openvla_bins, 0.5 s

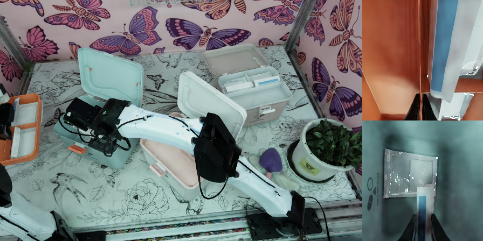R -234 51 798, -28 17 94, 34 -90 26, 17. L -462 41 678, 0 57 82, 97 -20 14, 2. Camera 782, 0 -56 -83

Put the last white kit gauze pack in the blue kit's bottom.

128 128 127 128 128 128 0 128 128 128 128 128 128 0
